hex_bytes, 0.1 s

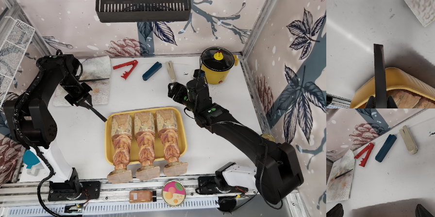R 66 678 488, -38 47 80, 80 60 3, 77. L -323 748 448, 23 97 -12, 68 -7 73, 12. Camera 883, 1 86 50, 100 -1 0

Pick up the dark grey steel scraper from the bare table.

7BB7A181883B7D084436E7F48177F97F17E87A0FFF
